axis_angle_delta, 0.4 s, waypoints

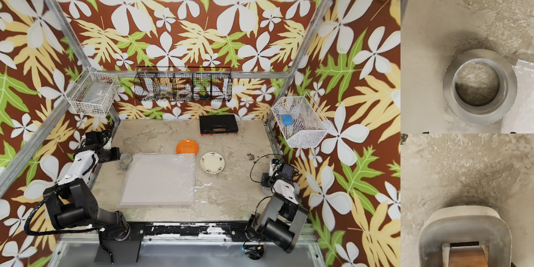R 250 -435 48, 49 -12 -86, -24 -97 1, 54. L 341 418 139, 46 10 -88, 23 -97 0, 53. Camera -114 -62 906, 63 1 -78, 1 -100 0

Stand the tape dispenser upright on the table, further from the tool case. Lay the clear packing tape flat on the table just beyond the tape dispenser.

right gripper: 1.3
left position: 2.6 3.2 -9.7; rotation: -0.19 0.97 0.11 9.3; gripper: 5.4
